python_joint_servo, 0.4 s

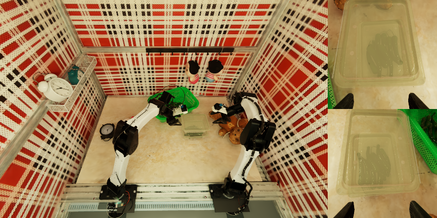R joints -14 119 109 -89 -44 -108, 388 -275 176, 6 72 -70, 100 -1 7, 66. L joints -33 122 110 -48 37 48, 382 -51 162, 0 -71 -70, -100 1 0, 66. Camera -118 59 880, 64 -1 -77, -1 -100 1
right.servo_j([-0.243, 2.070, 1.895, -1.558, -0.768, -1.892])
right.gripper.move(0.066)
left.servo_j([-0.576, 2.138, 1.917, -0.845, 0.637, 0.840])
left.gripper.move(0.066)

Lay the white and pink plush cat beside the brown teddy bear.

right.servo_j([-0.261, 2.088, 1.883, -1.608, -0.754, -1.903])
right.gripper.move(0.065)
left.servo_j([-0.566, 2.130, 1.909, -0.882, 0.651, 0.856])
